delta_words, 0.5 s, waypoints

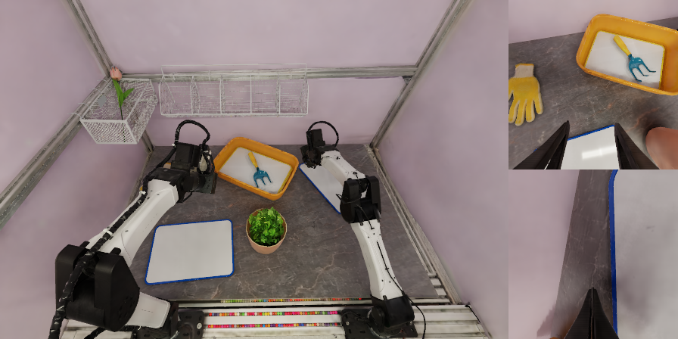R 257 766 714, 3 75 66, 33 62 -72, 0. L -169 602 443, 12 80 59, 98 0 -19, 58. Camera 793, 0 77 63, 100 0 0

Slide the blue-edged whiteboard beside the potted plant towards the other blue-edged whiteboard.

R left 1 down 9 near 1 tipaway 1 tipleft 1 L right 0 open 1
